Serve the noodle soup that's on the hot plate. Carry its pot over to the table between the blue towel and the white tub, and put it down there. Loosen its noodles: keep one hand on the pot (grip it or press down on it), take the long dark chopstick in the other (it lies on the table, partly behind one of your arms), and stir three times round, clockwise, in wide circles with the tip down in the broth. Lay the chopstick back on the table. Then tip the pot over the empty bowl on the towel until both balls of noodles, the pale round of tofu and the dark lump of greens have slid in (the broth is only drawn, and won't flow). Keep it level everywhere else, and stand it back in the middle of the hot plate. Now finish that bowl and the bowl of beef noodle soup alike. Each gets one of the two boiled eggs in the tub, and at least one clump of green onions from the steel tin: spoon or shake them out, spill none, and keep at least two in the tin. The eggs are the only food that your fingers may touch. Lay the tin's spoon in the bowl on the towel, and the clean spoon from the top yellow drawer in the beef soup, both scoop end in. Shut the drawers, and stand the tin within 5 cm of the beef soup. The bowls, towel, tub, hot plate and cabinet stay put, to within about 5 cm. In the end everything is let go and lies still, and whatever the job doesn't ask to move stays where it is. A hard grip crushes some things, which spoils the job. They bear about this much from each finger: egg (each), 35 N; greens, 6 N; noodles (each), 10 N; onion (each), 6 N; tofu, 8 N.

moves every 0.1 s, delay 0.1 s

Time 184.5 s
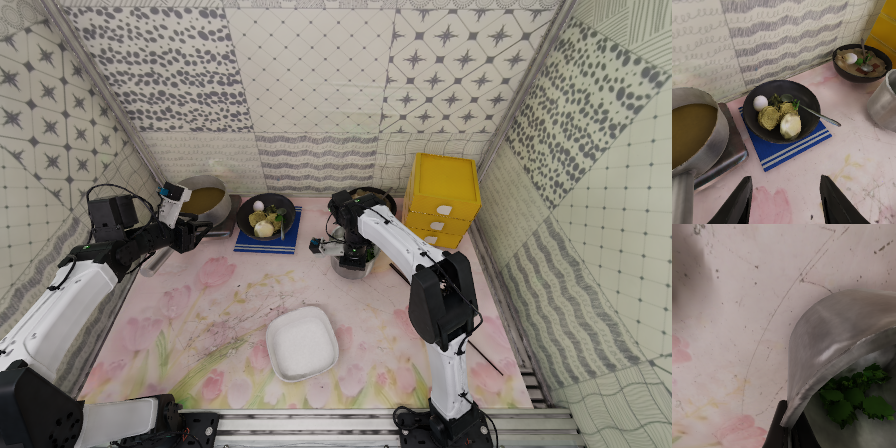C551 R509678353498600503516498599005 L416641365544548576587499450050

R500501498
hold
hold
hold
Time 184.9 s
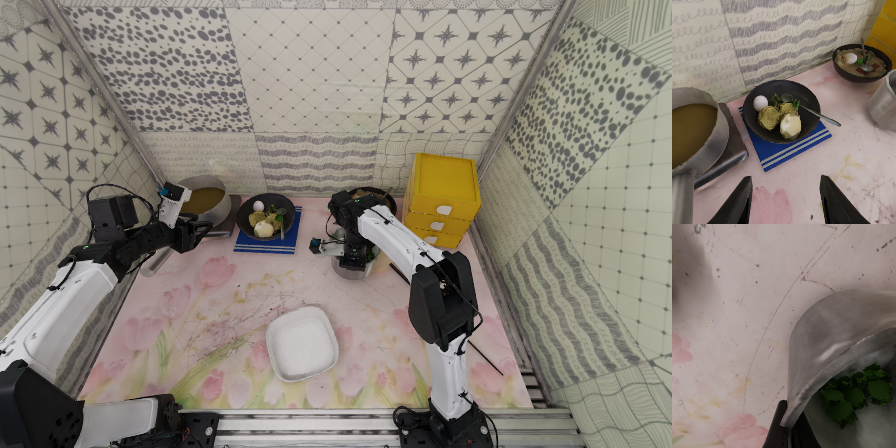C551 R509678353499600502516498599005 L416641365544548576587499450050

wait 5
R498502505
R496505510501499500496
R495508513
R493511515
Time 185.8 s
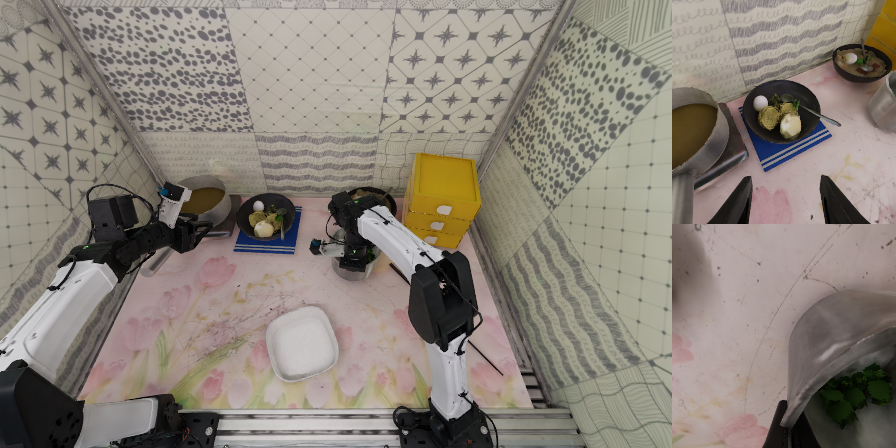C551 R509679353499600501516499599005 L416641365544548576587499450050

R494513513
R495513511
R496508509
R497506507
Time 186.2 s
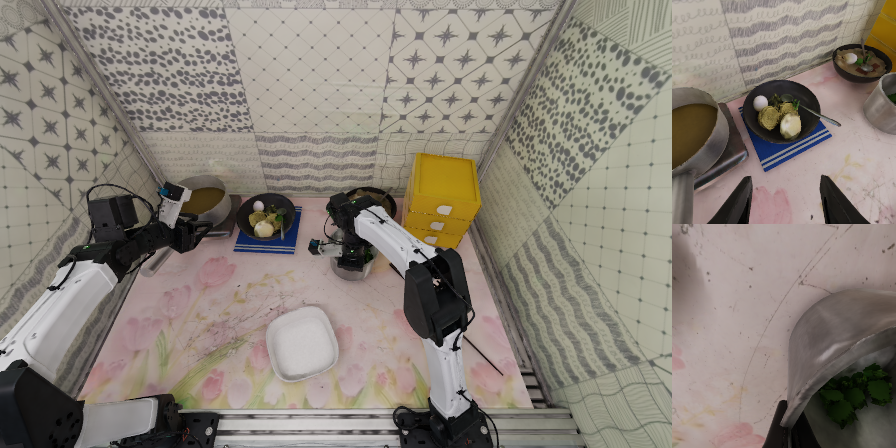C551 R508681355499600501516499599005 L416641365544548576587499450050

R498506506501499500518
R499506504501499500518
R499507503500499500514
R499507501
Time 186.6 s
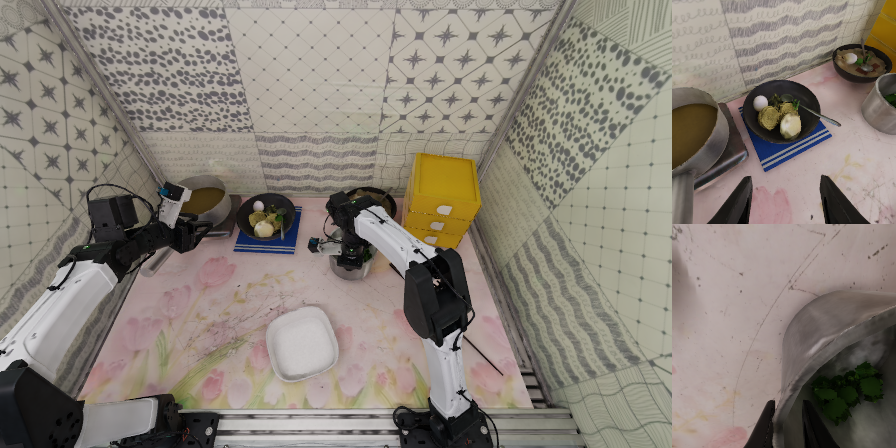C551 R508681356499600504516496599020 L416641365544548576587499450050

R500507499
R501507498
R501507498498499499518
R501506498498500499518
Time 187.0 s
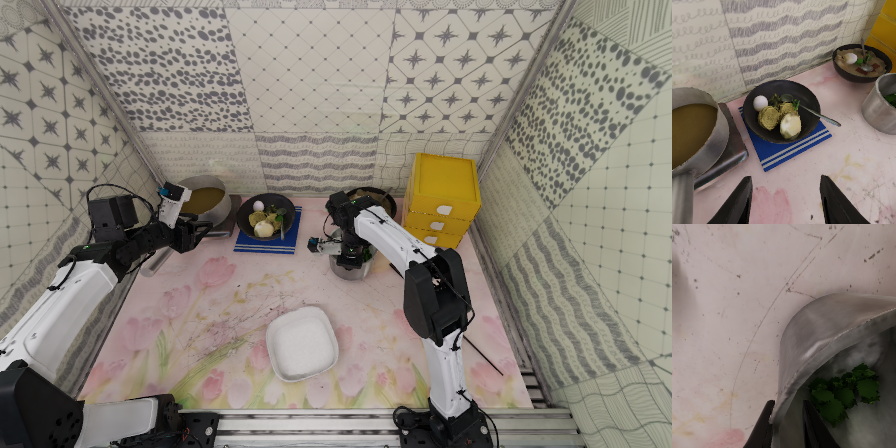C551 R508682357498600505515495599025 L416641365544548576587499450050

R501505498498500499510
R500503499
hold
hold
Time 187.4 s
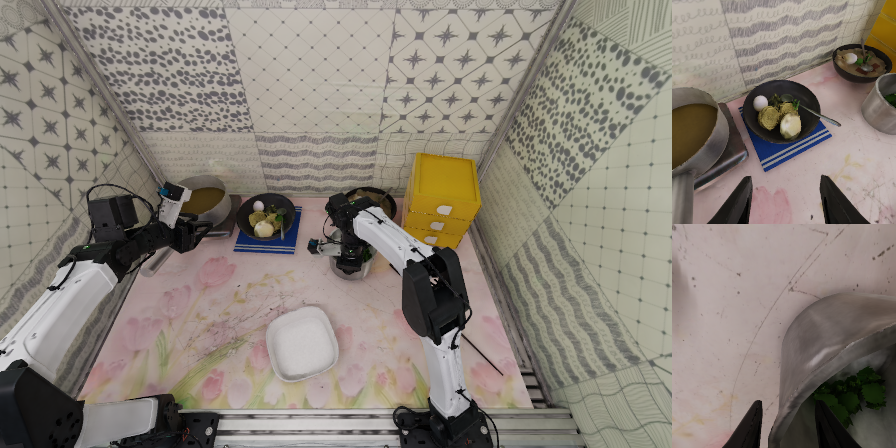C551 R508683357499600503515497599039 L416641365544548576587499450050

R500485499504500502500
R501471499508500504500
R503458494512503508500
R504445492517506511500
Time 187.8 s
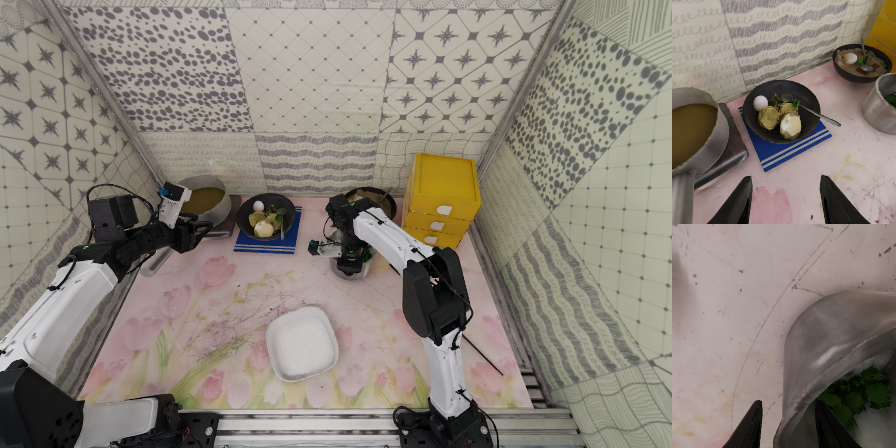C551 R508683356499600504515497599039 L416641365544548576587499450050

R506443488518512514505
R507450485517517515505
R508459484515520516506
R508463484515522517500
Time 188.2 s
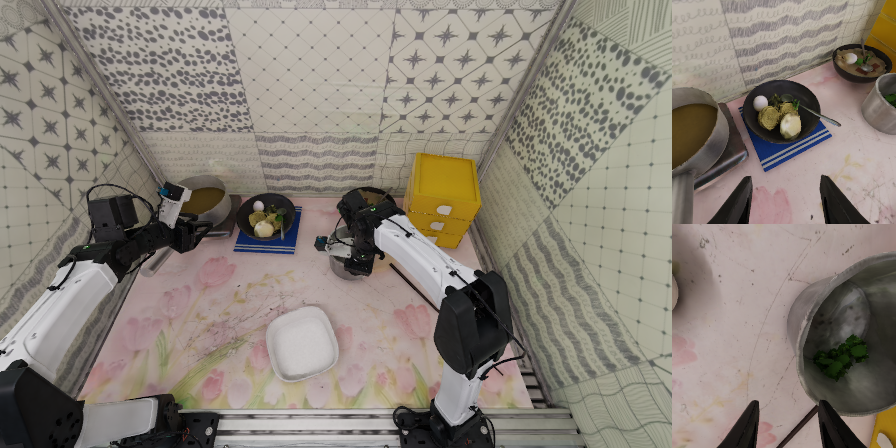C551 R512670350492598516523486596043 L416641365544548576587499450050

R506464487514521517505
R504464490514519516500
R500472498511514513500
R497482502508509509500
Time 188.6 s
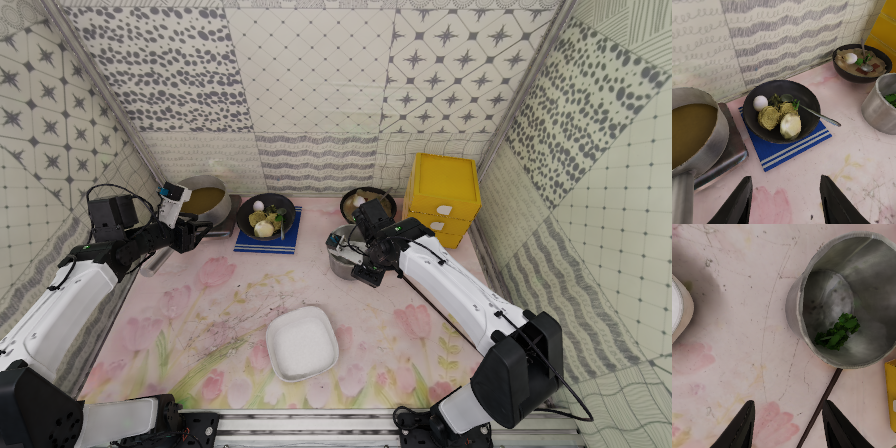C551 R516661342484594530543480588049 L416641365544548576587499450050

R496488505505505506500
R496491505504503505500
R496490505505502504500
R496490504505502504500
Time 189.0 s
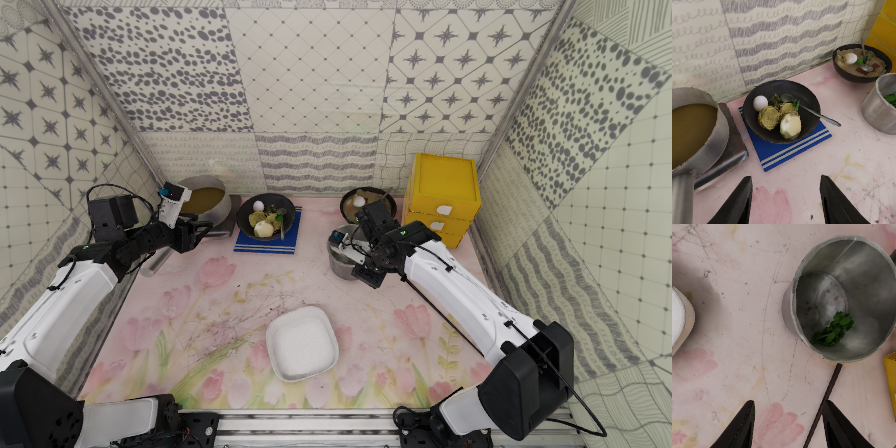C551 R516660342483593532548479585049 L416641365544548576587499450050

R497491503504501504500
R498492502503501503500
R498494501
R499497500
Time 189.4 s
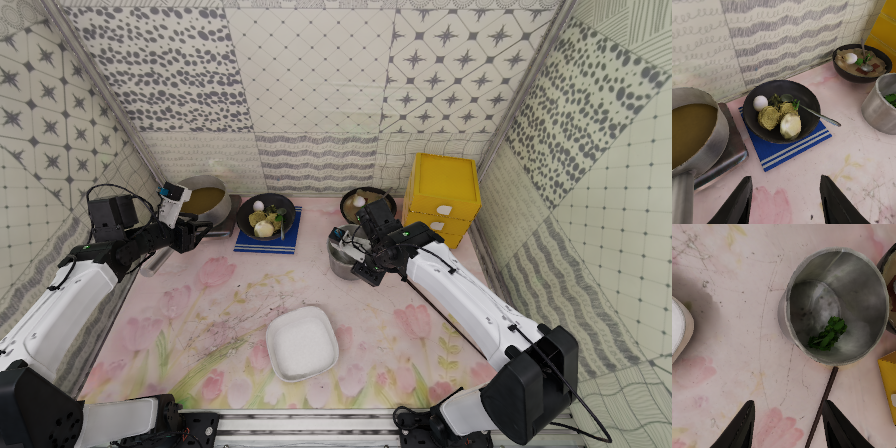C551 R515658343481591536550478584049 L416641365544548576587499450050

hold
hold
hold
hold
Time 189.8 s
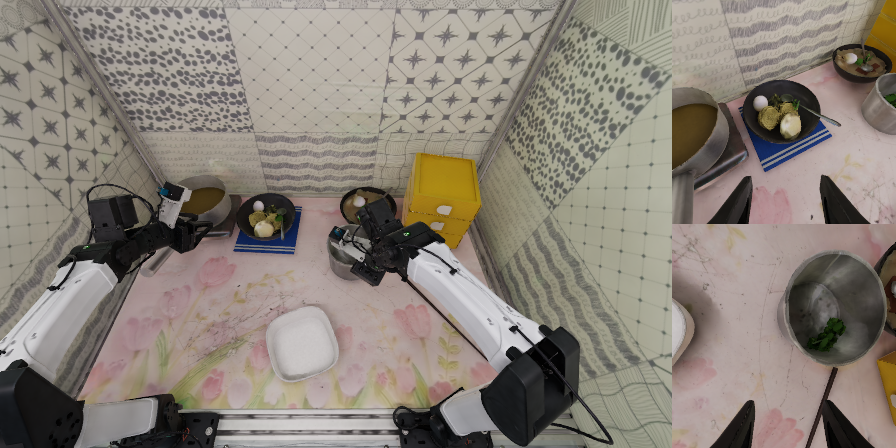C551 R515658343480591536551478583049 L416641365544548576587499450050

hold
hold
hold
hold
